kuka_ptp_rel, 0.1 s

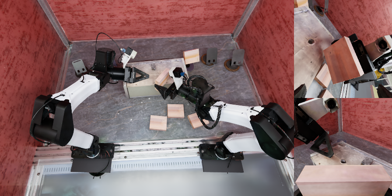R joints 39 78 26 45 -14 1, 288 -27 199, 61 79 -12, 79 -61 -2, 86. L joints -15 83 51 -3 66 -21, 292 63 226, 7 -97 -24, -57 -23 78, 95. Camera -138 35 845, 46 2 -89, 1 -100 -1

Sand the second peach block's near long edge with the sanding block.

R: PTP_REL {A1 -1.67, A2 1.12, A3 0.82, A4 0.03, A5 -1.03, A6 -0.22}
R: GRIP(45.6)
L: PTP_REL {A1 0.08, A2 1.21, A3 1.43, A4 -1.47, A5 -0.02, A6 3.18}
L: GRIP(95.3)
